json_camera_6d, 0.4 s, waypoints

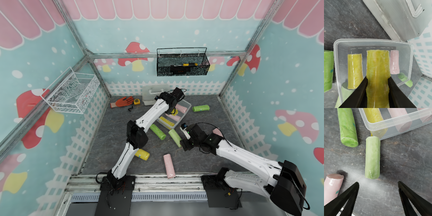R 161 215 718, -26 22 94, 85 -42 33, 84. L 49 4 810, -1 17 99, 57 -81 15, 36. Camera 797, 0 -62 -78
{"right": {"position": [0.161, 0.215, 0.718], "rotation": [-0.467, -0.881, 0.080, 0.846, -0.419, 0.328], "gripper": 0.084}, "left": {"position": [0.049, 0.004, 0.810], "rotation": [-0.820, -0.566, 0.086, 0.573, -0.807, 0.147], "gripper": 0.036}}

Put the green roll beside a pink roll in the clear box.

{"right": {"position": [0.133, 0.227, 0.764], "rotation": [-0.404, -0.911, -0.080, 0.853, -0.407, 0.326], "gripper": 0.086}, "left": {"position": [0.053, 0.045, 0.860], "rotation": [-0.787, -0.617, -0.019, 0.595, -0.767, 0.240], "gripper": 0.024}}
